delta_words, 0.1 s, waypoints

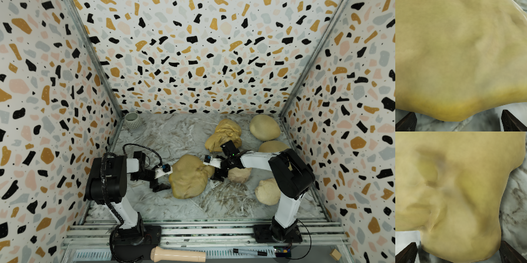R 100 861 431, -54 83 10, 20 1 98, 86. L -143 860 379, 75 66 10, 16 -4 -99, 86. Camera 878, 1 77 64, 100 -2 0

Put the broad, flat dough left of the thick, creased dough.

R left 8 down 11 near 5 tipright 2 close 1 L right 5 down 12 away 2 tipleft 4 open 1
